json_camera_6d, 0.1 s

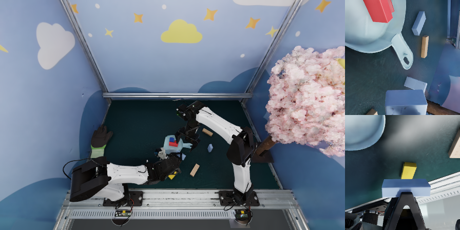R 65 169 771, -24 85 48, 83 43 -35, 77. L 39 234 797, 50 -22 84, 33 -85 -42, 28. Camera 869, 1 -64 -77
{"right": {"position": [0.065, 0.169, 0.771], "rotation": [0.499, -0.316, 0.807, 0.833, 0.431, -0.347], "gripper": 0.077}, "left": {"position": [0.039, 0.234, 0.797], "rotation": [-0.802, -0.487, 0.346, 0.333, -0.846, -0.417], "gripper": 0.028}}

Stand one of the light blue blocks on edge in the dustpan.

{"right": {"position": [0.064, 0.165, 0.767], "rotation": [0.516, -0.297, 0.803, 0.819, 0.448, -0.360], "gripper": 0.078}, "left": {"position": [0.042, 0.221, 0.785], "rotation": [-0.819, -0.448, 0.359, 0.260, -0.847, -0.464], "gripper": 0.017}}
